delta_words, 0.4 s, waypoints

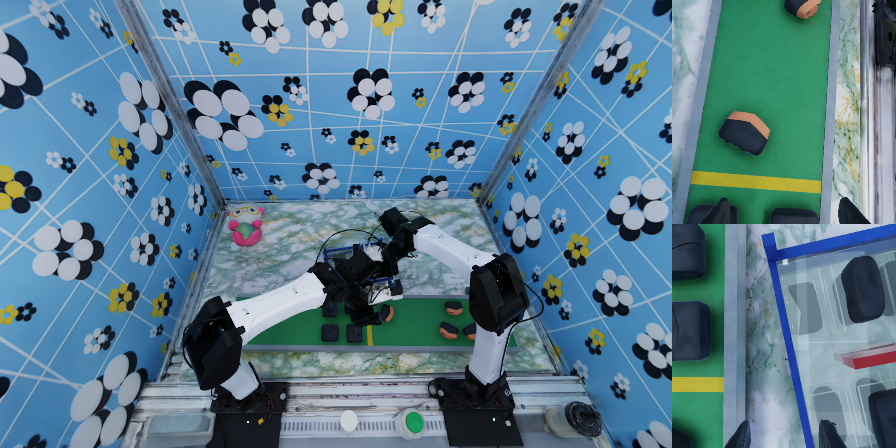R 111 783 446, -46 89 -3, 2 4 100, 39. L 101 738 292, 56 83 -3, 9 -10 -99, 63. Camera 893, -1 77 63, 100 1 0

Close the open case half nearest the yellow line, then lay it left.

R left 49 down 6 away 44 ccw 9 close 1 L right 36 down 40 away 21 tipaway 3 cw 17 tipright 8 close 1
